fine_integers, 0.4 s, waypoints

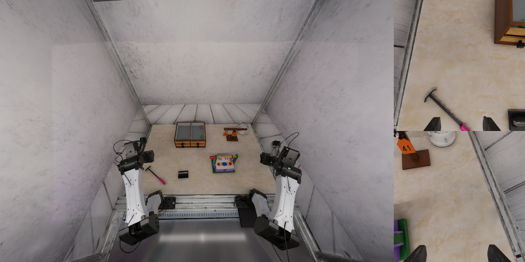R 216 -394 252, 68 -18 -71, -25 -97 0, 60. L 237 365 256, 62 3 -78, 9 -100 2, 40. Camera -117 59 902, 65 -1 -76, -1 -100 0
21590,-39441,25219,27924,-3564,11535,5998,23730,36493,25616,-29549,-1392,-10400,3974

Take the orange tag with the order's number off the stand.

21645,-39743,25407,27729,-3705,11593,6044,21746,39291,25426,-27896,-3644,-11536,4030
